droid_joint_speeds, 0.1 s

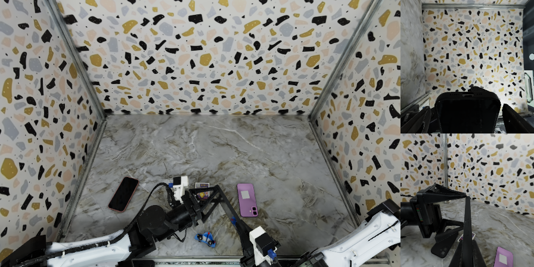R joints 117 58 42 -20 88 32, 58 -55 289, 89 46 0, 46 -88 9, 9. L joints -63 53 16 43 -3 -90, 151 11 264, 48 -87 11, -5 10 99, 81. Camera -138 62 889, 65 -1 -76, 0 -100 1

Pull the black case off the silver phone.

[0.00, 0.00, 0.00, 0.00, 0.00, 0.00, 1.00, 0.03, -0.02, -0.03, -0.03, 0.06, 0.00, 0.12]
